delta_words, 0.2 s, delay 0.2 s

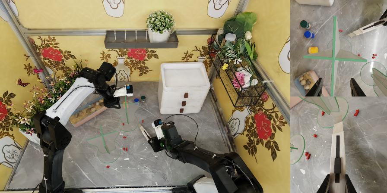R 40 831 391, -56 70 44, 82 37 44, 25. L -133 680 527, 35 93 13, 15 8 -99, 43. Camera 894, 0 76 64, 100 -1 0

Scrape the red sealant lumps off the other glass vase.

R close 25 L right 2 down 13 away 7 tipnear 1 cw 1 tipleft 1 open 1
